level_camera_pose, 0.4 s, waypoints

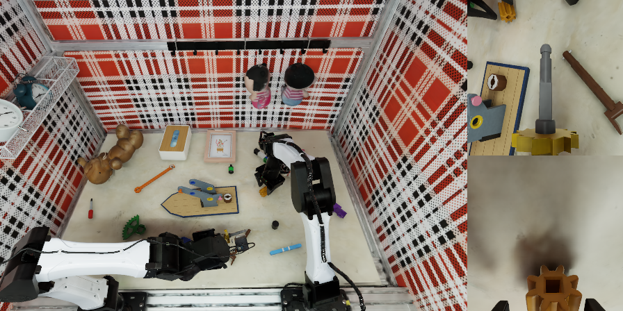R 121 846 532, -15 98 -12, 60 0 -80, 48. L -41 720 276, 38 70 60, 25 55 -80, 14. Camera 879, 0 77 64, 100 1 0
R530712383485598488560500420048 L490680319538570560525555420014

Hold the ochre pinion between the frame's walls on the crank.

R530713382484598487560499420049 L490680319538570560525555420000
